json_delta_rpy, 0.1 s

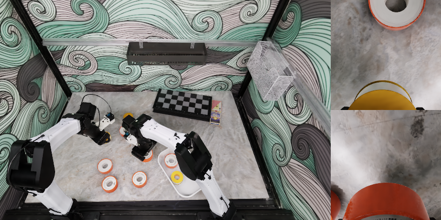R 278 27 71, -1 0 -100, 84 -54 -1, 68. L 362 243 84, 27 -20 -94, -64 -77 -2, 57. Camera -131 -65 888, 64 0 -77, 0 -100 1

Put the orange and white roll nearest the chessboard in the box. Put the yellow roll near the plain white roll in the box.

{"right": {"position": {"x": 0.5, "y": 0.5, "z": 3.3}, "grip": 0.63}, "left": {"position": {"x": 0.2, "y": -0.1, "z": 2.5}, "grip": 0.49}}
